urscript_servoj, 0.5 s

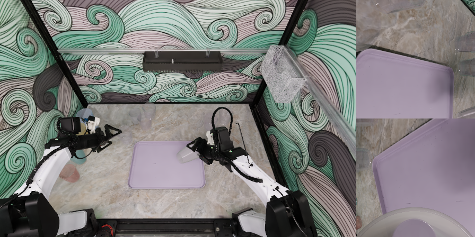R joints 18 73 45 -19 -27 54, 296 -126 148, 44 62 -65, -21 -63 -75, 75. L joints 9 74 56 -34 44 -28, 333 236 202, 55 -62 -56, 8 -63 77, 96. Camera -129 -58 877, 65 0 -76, 0 -100 -1
servoj([0.3199, 1.2665, 0.7828, -0.3398, -0.4723, 0.9387]) # right
rq_move(58) # right
servoj([0.1638, 1.2890, 0.9799, -0.5904, 0.7706, -0.4882]) # left
rq_move(3) # left

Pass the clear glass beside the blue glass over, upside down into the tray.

servoj([0.3948, 1.4272, 0.8308, 0.1351, -0.5721, 1.5086]) # right
rq_move(97) # right
servoj([-0.0120, 1.3926, 0.7671, 0.1721, 1.0195, -1.0186]) # left
rq_move(1) # left
